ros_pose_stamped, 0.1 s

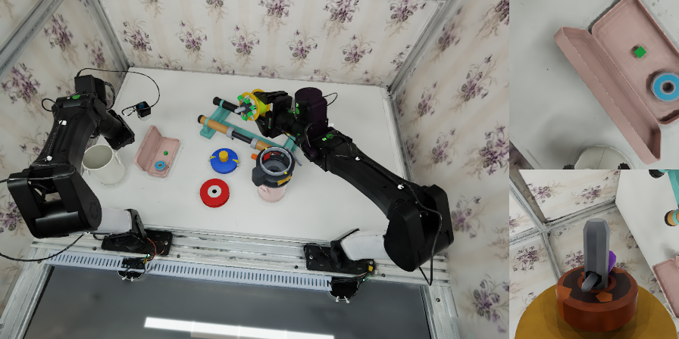R 332 -22 278, 62 75 -25, -39 1 -92, 60. L 280 370 153, 37 -1 -93, -67 -70 -26, 24. Camera -188 -47 839, 50 3 -87, 9 -100 2
right_pose: {position: {x: 0.3324, y: -0.0223, z: 0.2783}, orientation: {x: -0.695, y: 0.380, z: -0.116, w: 0.600}}
right_gripper: {position: 0.0596}
left_pose: {position: {x: 0.2796, y: 0.3696, z: 0.1533}, orientation: {x: -0.905, y: 0.381, z: -0.177, w: 0.068}}
left_gripper: {position: 0.0239}

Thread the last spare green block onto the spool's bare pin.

right_gripper: {position: 0.0486}
left_pose: {position: {x: 0.2868, y: 0.3445, z: 0.1325}, orientation: {x: -0.839, y: 0.532, z: -0.042, w: 0.102}}
left_gripper: {position: 0.0244}
